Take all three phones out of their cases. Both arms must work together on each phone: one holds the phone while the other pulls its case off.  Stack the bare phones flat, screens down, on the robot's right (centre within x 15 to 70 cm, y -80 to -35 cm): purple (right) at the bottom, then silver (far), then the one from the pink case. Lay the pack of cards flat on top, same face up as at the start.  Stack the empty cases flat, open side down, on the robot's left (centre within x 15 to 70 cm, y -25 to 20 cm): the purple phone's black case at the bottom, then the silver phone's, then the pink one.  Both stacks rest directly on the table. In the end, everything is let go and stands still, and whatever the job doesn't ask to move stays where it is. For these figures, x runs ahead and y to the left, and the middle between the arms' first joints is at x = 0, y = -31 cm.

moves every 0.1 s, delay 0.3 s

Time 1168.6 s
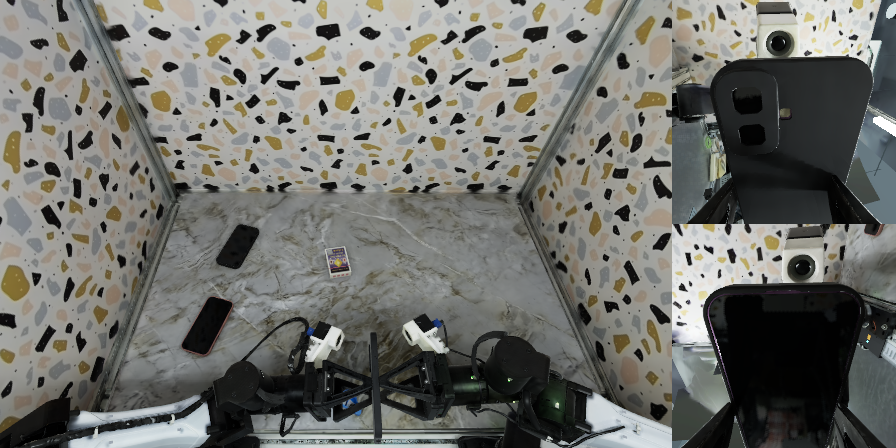C549 R517646295400507498507600498071 L516649295598479499479402499060

R500505499 L500498499
R500505500 L500497499
R500505500 L500498500
R500504500 L500498500
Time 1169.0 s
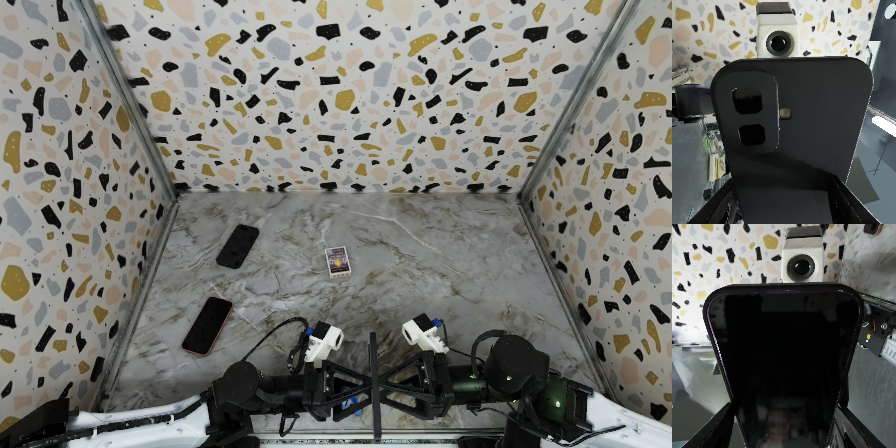C549 R517646295400508498508600498071 L516649295598479499479402499060

R500504500 L500497500
R500504500 L500497500
R500504500 L500498500
R500504500 L500498500
R500504500 L500498500
R500504500 L499498500
R500504500 L499498500
R500504500 L499498500
R500504500 L499498500
R500504500 L499498500
R500504500 L499498500
R500504500 L499498500
R500504500 L499498500
R500504500 L499498499
R500504500 L499498499
R500504500 L499498499
R500504500 L499498500
R500503500 L500498500
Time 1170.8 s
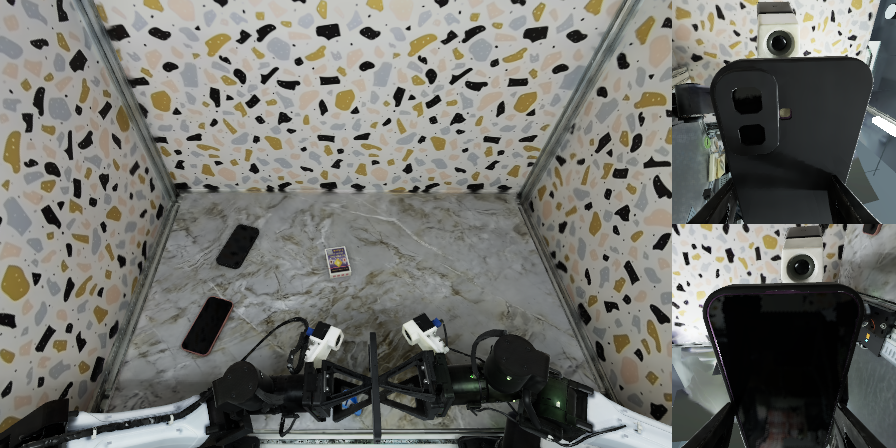C549 R517646295400508498509600498071 L516649295598479499479402500060

R500503500 L500498500
R500503500 L500498499
R500503500 L500498500
R500503500 L500498500
R500503500 L499498500
R500503500 L499498500
R500503500 L499498500
R500503500 L499498500
R500503500 L499498500
R500503500 L499498500
R500503500 L499498500
R500503500
R500503500 L499498500
R500503500 L499498500
R500503500
R500503500
R500503500
R500503500
R500503500
R500503500
R500503500
R500503500
R500503500
R500503500
R500503500
R500503500
R500503500
R500503500
R500503500
R500503501
R500503501
R500503501
R500503501
R500503501
R500503501
R500503501
R500503501
R500503501
R500503501
R500503501
R500503501
R500503501
R500503501
R500503501
R500503501
R500503501
R500503501
R500503501
R501503501
R500503501
R500503501
R500503501
R501503501
R500503501
R500503501
R500503501
R500503501
R500503501
R500503501
R500503501
R501503501
R500503501
R500503501
R500503501
R500503501
R500503501 L499499500
R500503501
R500503500
R501503500
R501503500
R501503500
R501503500
R501503500
R501503500
R501502500
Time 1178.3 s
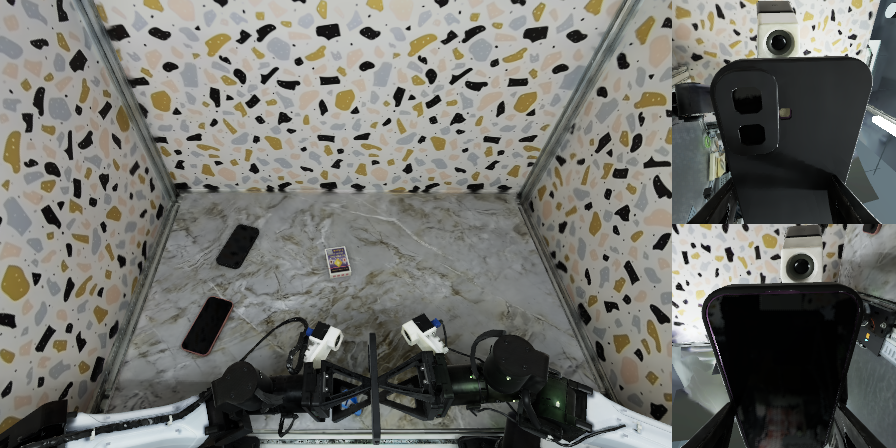C549 R517646295400509498509600498071 L516649295598479498479402499060

hold
hold
R500500500
hold
hold
hold
hold
hold
hold
hold
hold
hold
hold
L500498499
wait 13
R499499500 L501498501
L501498501
L501498500
L501498500
L501498500
L501498501
L501498501
L501498501
L501498500
L500498500
L500498500
L500498500
L500498500
L500498501
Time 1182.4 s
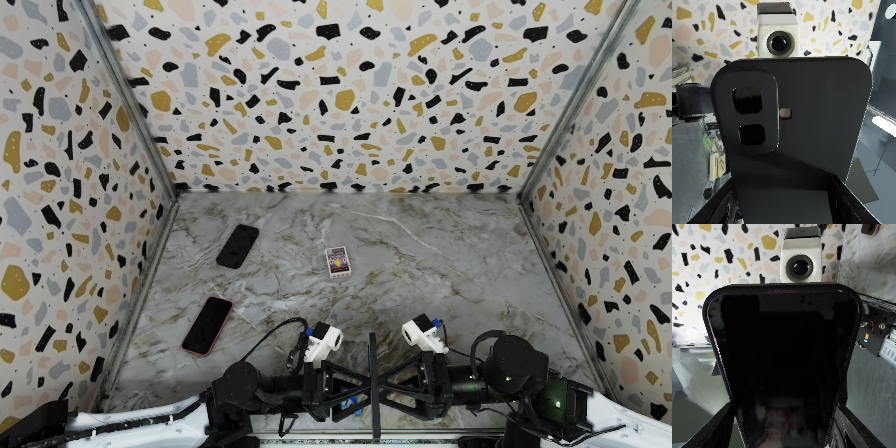C549 R517646295400509498509600498071 L516649295598479499479402499060

L500498500
L500498499
L500498499
R498499500 L501498500
R498499499 L501498500
R498500499 L500498500
R498500499
R498499499 L500498500
R498500499 L500498500
R498500499 L500498500
R498500499 L500498500
R498499499
R498499499
R498500499
R498499499
R498500499 L500498500
R498500499
R498500499
R497500499 L501498500
R498500499
R498501499
R498502499
